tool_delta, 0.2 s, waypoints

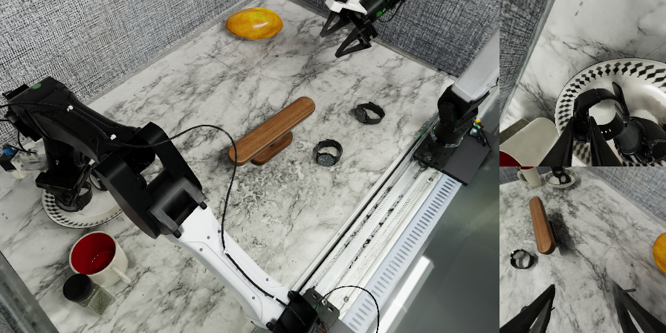R 199 540 730, -72 65 -24, -31 1 95, 77. L -364 627 353, -25 94 -21, 6 23 97, 19. Camera 693, 0 83 56, 100 0 0

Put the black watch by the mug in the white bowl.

R500500500500500502499 L504504510500505499493
